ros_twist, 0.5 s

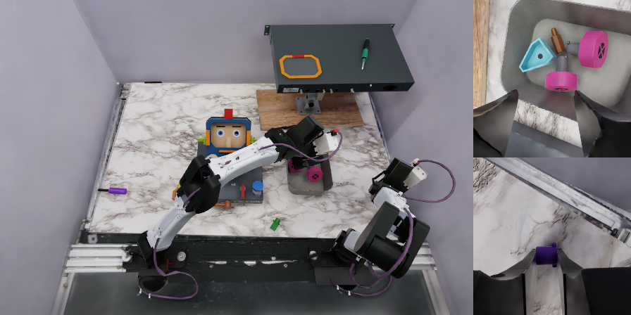R 212 -502 41, 37 -63 -68, -86 -51 0, 22. L 320 -196 134, 35 -59 -73, -94 -20 -29, 66. Camera -164 42 956, 49 -1 -87, -1 -100 1

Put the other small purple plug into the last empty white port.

right_twist: {linear: {x: -0.017, y: -0.001, z: -0.025}, angular: {x: 0.00, y: 0.00, z: -0.03}}
right_gripper: {position: 0.008}
left_twist: {linear: {x: 0.000, y: 0.000, z: 0.000}, angular: {x: 0.00, y: 0.00, z: 0.00}}
left_gripper: {position: 0.067}
